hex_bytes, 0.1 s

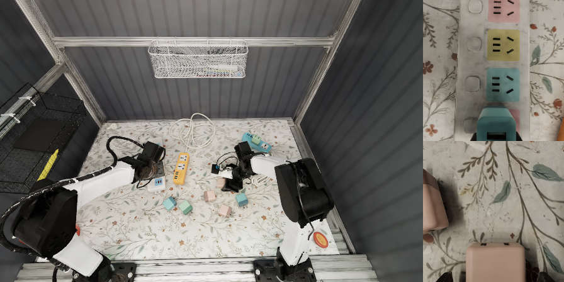R 56 770 384, -53 84 5, 9 0 100, 67. L -257 722 420, -12 86 50, 97 0 23, 26. Camera 793, 0 77 63, 100 0 0

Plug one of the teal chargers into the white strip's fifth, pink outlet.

8008008008008008004A48067F5803800800800E68
